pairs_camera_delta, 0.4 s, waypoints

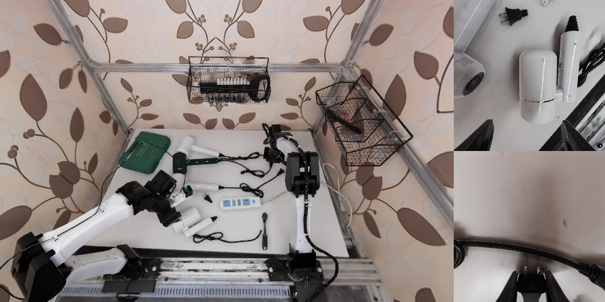R 241 52 1065, 6 43 90, 98 16 -14, 27. L -205 238 778, 23 47 85, 54 67 -51, 71. Camera 878, -1 -63 -78

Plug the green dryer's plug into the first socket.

R: position x=-2 y=-25 z=-23 rotation rx=+3.5 ry=-0.1 rz=+0.5 grip=-11 | L: position x=+99 y=-89 z=+22 rotation rx=+12.3 ry=+15.0 rz=-1.8 grip=-18
